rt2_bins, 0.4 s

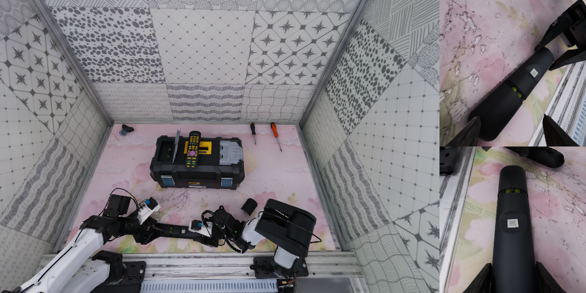R 130 14 15, 11 81 -58, 99 -12 2, 46. L 142 169 68, 13 -67 -73, -71 -58 40, 65. Camera -86 -51 896, 60 -4 -80, -3 -100 2

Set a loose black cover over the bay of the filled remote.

0 128 128 128 128 128 128 173 122 128 124 121 97 77 73
